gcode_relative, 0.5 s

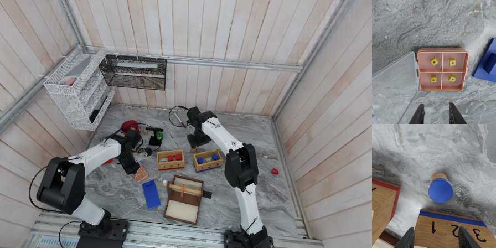R 401 -64 105, 12 8 -99, 50 -87 -1, 47. L 249 238 68, 0 -1 -100, -73 -68 1, 28. Camera -106 -41 880, 64 4 -77, 9 -100 2

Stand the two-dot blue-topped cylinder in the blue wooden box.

T1 G91 G1 X-0.5 Y0.0 Z-0.2 A0.2 B0.1 C0.1 S48.3
T2 G91 G1 X0.1 Y-0.5 Z0.1 A0.3 B0.1 C-0.1 S27.0
